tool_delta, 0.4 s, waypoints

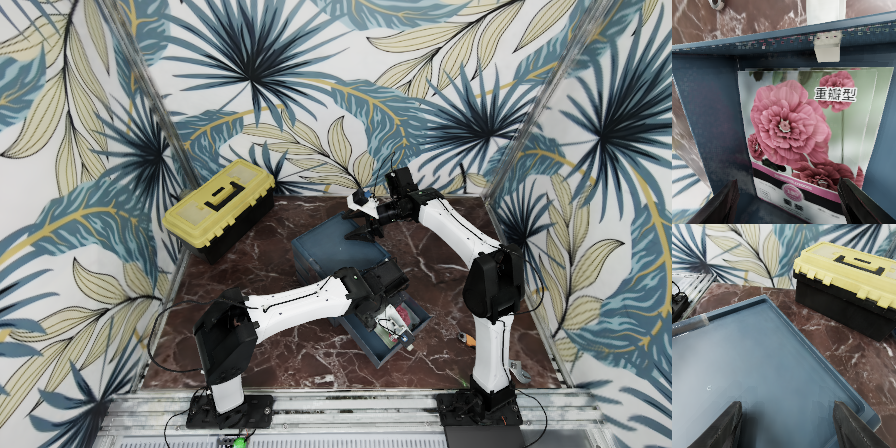R 41 658 523, -90 44 -5, -8 -5 100, 68. L 137 757 328, 39 89 24, -72 45 -53, 69. Camera 894, 1 78 63, 100 -1 0

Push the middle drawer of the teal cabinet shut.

R485498507501495506501 L501522489476505499501
